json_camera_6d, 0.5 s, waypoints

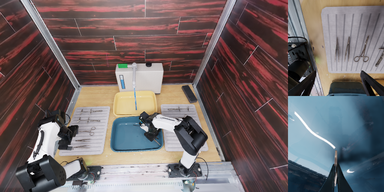R 58 294 882, 2 65 76, 69 -55 46, 5. L -433 278 767, 0 64 77, -3 -76 64, 94. Camera 894, 0 -63 -77
{"right": {"position": [0.058, 0.294, 0.882], "rotation": [-0.719, -0.517, 0.465, 0.695, -0.555, 0.458], "gripper": 0.005}, "left": {"position": [-0.433, 0.278, 0.767], "rotation": [-1.000, 0.025, -0.017, -0.030, -0.765, 0.643], "gripper": 0.094}}

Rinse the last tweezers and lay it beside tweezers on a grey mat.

{"right": {"position": [0.056, 0.247, 0.830], "rotation": [-0.720, -0.531, 0.448, 0.694, -0.555, 0.458], "gripper": 0.000}, "left": {"position": [-0.433, 0.278, 0.767], "rotation": [-1.000, 0.024, -0.017, -0.030, -0.766, 0.642], "gripper": 0.094}}
